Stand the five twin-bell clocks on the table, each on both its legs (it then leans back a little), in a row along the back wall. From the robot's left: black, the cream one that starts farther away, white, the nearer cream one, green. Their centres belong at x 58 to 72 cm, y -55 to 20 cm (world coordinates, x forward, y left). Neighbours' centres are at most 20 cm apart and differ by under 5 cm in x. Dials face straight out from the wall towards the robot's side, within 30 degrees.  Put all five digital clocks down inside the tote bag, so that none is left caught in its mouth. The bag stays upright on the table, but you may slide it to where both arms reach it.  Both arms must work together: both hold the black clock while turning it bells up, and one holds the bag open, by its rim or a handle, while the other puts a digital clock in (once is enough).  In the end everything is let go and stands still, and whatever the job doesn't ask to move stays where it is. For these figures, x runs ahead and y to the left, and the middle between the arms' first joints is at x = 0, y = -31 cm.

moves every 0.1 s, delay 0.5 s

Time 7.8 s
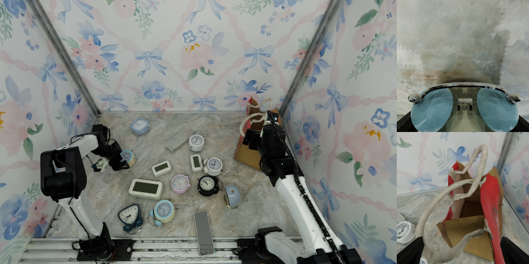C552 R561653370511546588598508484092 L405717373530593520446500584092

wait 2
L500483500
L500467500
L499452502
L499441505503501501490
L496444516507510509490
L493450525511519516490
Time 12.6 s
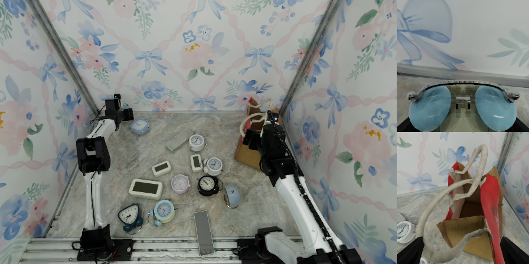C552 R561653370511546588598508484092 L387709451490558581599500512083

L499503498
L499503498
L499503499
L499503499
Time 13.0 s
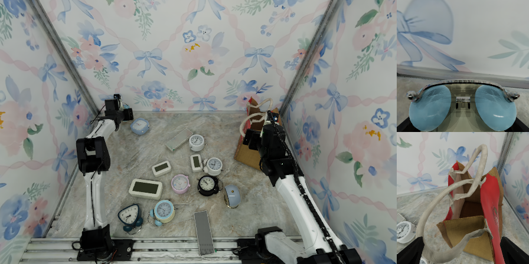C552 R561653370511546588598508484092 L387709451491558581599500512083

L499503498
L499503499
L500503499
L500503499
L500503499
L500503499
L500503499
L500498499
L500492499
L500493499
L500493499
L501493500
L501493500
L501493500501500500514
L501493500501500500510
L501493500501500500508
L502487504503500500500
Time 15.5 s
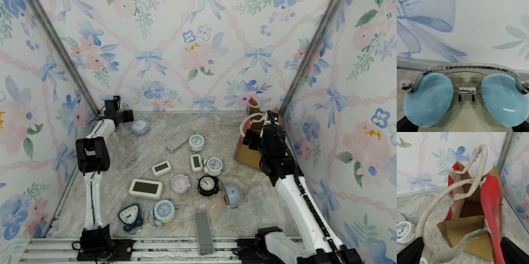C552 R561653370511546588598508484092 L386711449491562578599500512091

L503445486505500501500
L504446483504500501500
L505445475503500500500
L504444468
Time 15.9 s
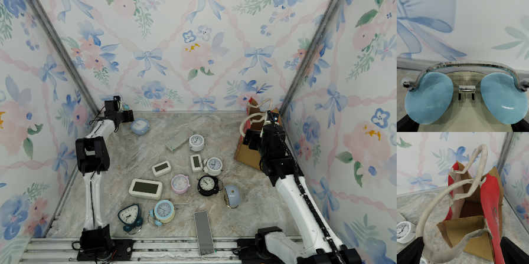C552 R561653370511546588598508484092 L386711447491563577599500512091

L504450468
L505454473
L503470482
L502488488
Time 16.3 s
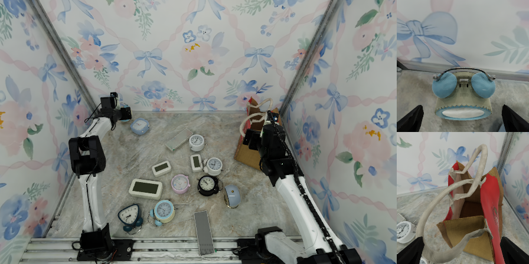C552 R561653370511546588598508484092 L387698443491560580599500512091

L502499492
L502501492
L501499493
L502498494
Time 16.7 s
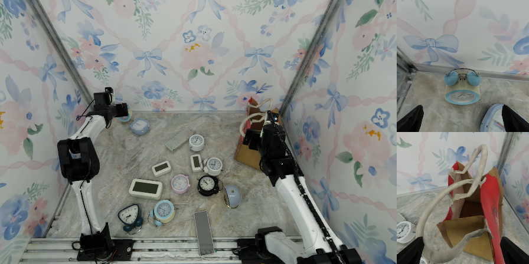C552 R561653370511546588598508484092 L388683436490557582599500512091

L501496495
L501493497
L501491498
L501493500
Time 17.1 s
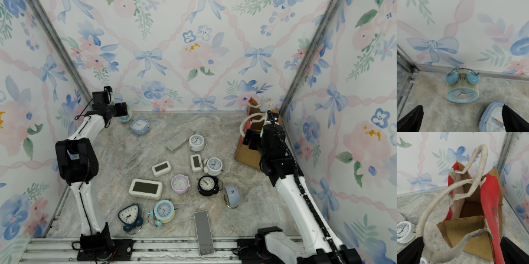C552 R561653370511546588598508484092 L388684435491558581599500512091

L500497500
hold
L500502501
L500502501
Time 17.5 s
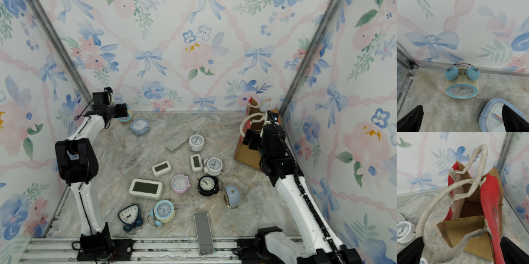C552 R561653370511546588598508484092 L388684434491559580599500512091

L500502501
L500502501
hold
hold
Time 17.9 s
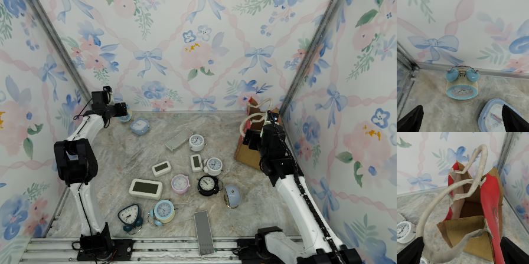C552 R561653370511546588598508484092 L388683434491559580599499512091

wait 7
R498491486 L510504484497504502500
R497482473 L520508468493508503500
R493481462498494497500 L532510445489512506500
R490482458497488494500 L543500433488517508500
R484503461492476487500 L551494427488520508500
R476525464486465481500 L552496425487521509500
R467544469481456477500 L549506422485521509500
R463557471479452475500 L547515419482520509500
R455564475478449474500 L545519417481520509500
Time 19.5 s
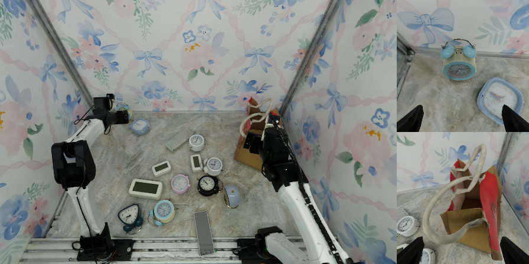C552 R560649362508546589599507487092 L395690419494569572600503505091

R452566478479447474500 L544518417481519509500
R452564488480447474500 L543517416481519510500
R454562495480446475500 L541517415481519510500
R461556506481447475500 L539519413480518510500
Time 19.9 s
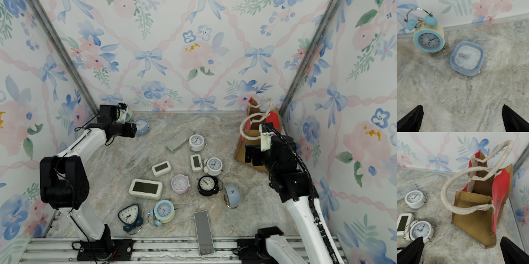C552 R553655353489557582597488521092 L412688396503577564598510483091

R465545513483447477500 L536520412479517511500
R467533521486446479500 L535520412479516511500
R469532523486446479500 L533520412479515511500
R473534520484449480500 L531519412479514511500
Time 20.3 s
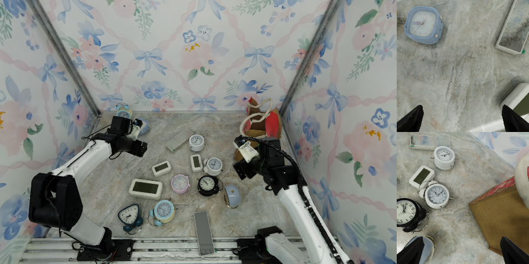C552 R540676350473579555569476568092 L430692373510587549591511461091

R479535515483451479500 L530518412479514512500
R488529506484460482500 L527517417480512512500
R493523500486467484500 L523517421481511512500
R500513489488478489500 L514516436483507511500
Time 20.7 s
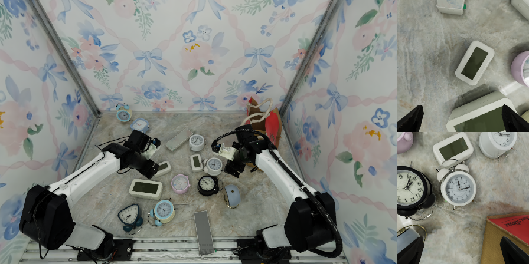C552 R529690360474593525521480596092 L446696348512595530579510439091

R504506485490487492500 L509513450486504510500
R506502482492493495500 L502507470490500507500
R504502484493496497500 L497502484494498505500
R503502486494497498500 L494501492496498504500
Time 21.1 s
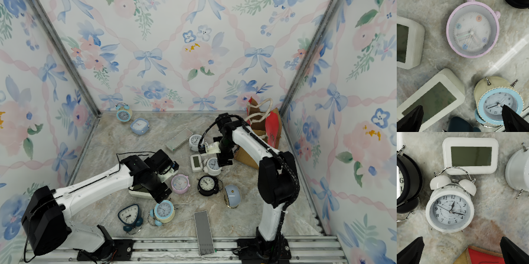C552 R521701370484599507479490597092 L461700323508599512564504423091

R502502487494497498500 L493501493497499504500
R502502488494498498500 L494501494497499503500
R501502491495499499500 L494501494497500503500
R500502495 L495500495497500503500
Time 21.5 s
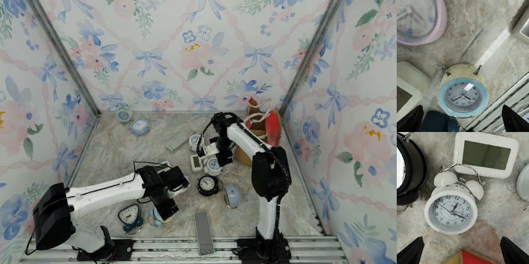C552 R522701369489599503469494595092 L465703312504600503560501420091

R499502499 L496500496498500502500
L498500498
hold
hold
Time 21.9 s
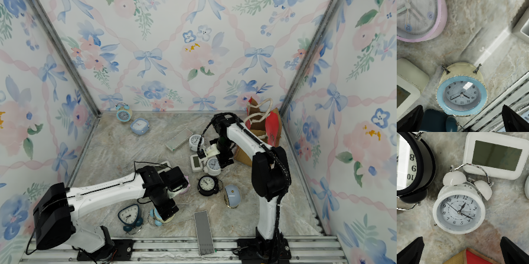C552 R522702366491600498467498594092 L464703312502600502561500421091

hold
hold
L499508501
L498516501500498500500
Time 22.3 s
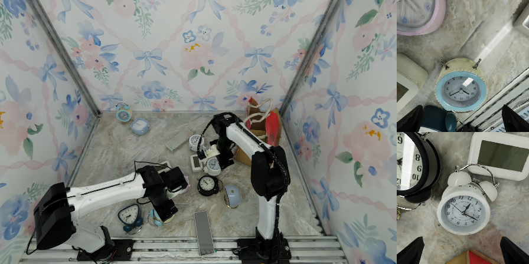C552 R523702366491600497467500594092 L463702311501600500561500421091

L497523501
L497528501
L499529501
L501528502
L500526502
L500524502
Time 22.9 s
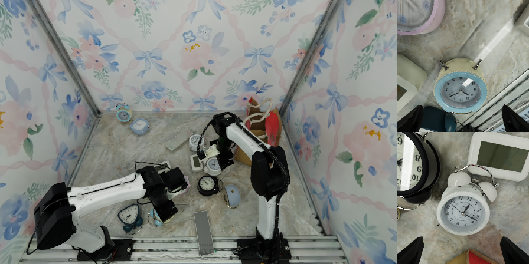C552 R522702366491600497467500594092 L463705310500600500561500421091

L500517502
L501511503
L501506503
L499505502
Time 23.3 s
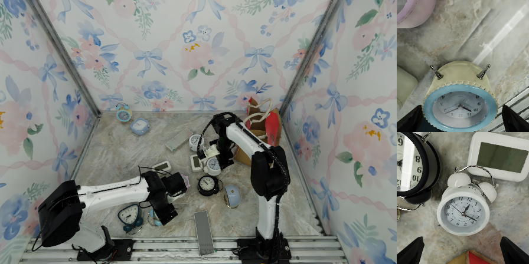C552 R522702366491599496467500594092 L462713310499600499562500421091

L498504501
L497505500
L497504500
L497502501
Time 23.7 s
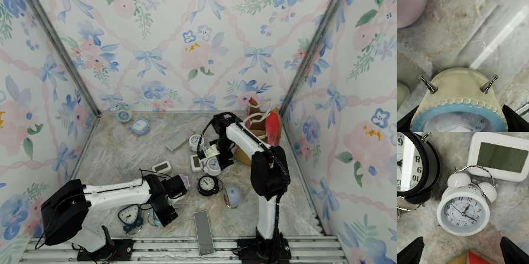C552 R522702366491599496467500594092 L463716310501600500562500421091

L499501501
hold
hold
hold
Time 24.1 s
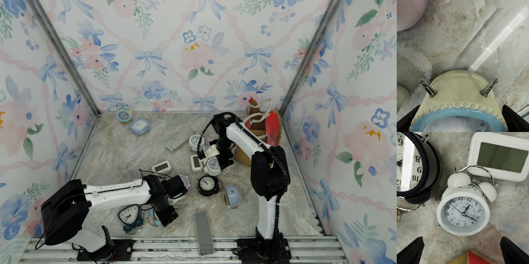C552 R522702366491599496467500594092 L463717310501600500562500421091

hold
R495506500501502500500 L499500500500500501477
R490512500501504500500 L499500500500500501477
R491520499500504500500 L499500500500500500485
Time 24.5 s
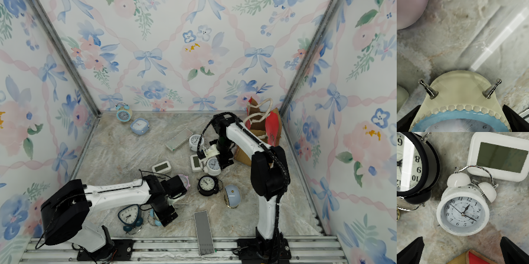C552 R522702366491599497467500594092 L463718310501600500562500422091

R495528496499503499500 L500500500499500500485
R500532496498503499500 L500484500499500500485
R501532497 L500469500
R501529497 L500455501
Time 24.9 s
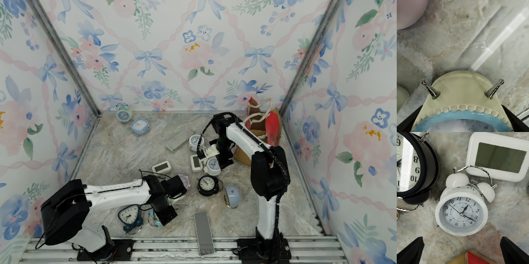C552 R521702367490599499468498595092 L462718310501600500562500422083

R502528496 L502446502
R502519497 L492451513501506498490
R501512498 L482459523501511500490
R501507498 L467469543500522501490
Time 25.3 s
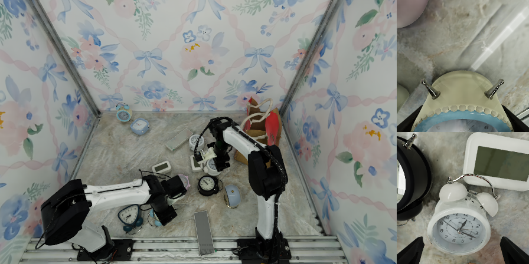C552 R519710366490599498470499595092 L462716310499600499562500422083

R502505496 L459474557501532501490
R502505495 L456477568501539501490
R502504495 L457482570501545501490
R501502497 L458486570501549501490
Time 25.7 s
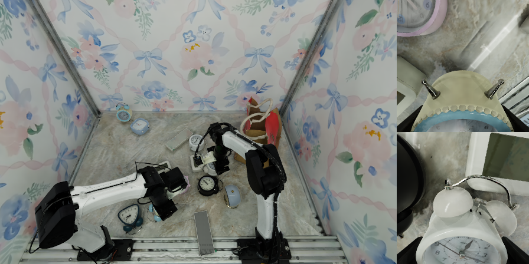C552 R519716366490599498470499595092 L461703314501600500561499421083

R501501498 L458488571501550501490
L458494571501550501490
L459499571501550501490
L463510563500546501490
